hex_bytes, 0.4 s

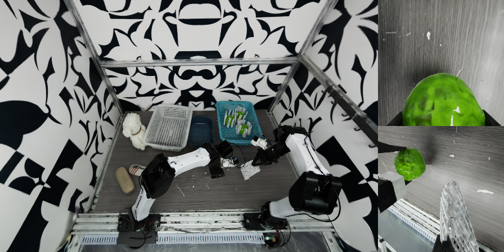R 320 731 352, -53 85 -8, 83 53 15, 3. L 151 828 362, 26 96 10, 14 7 -99, 67. Camera 907, 0 78 63, 100 0 0

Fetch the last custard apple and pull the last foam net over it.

8097FE7F67FC8097FFFFF83D7DC807816810806630
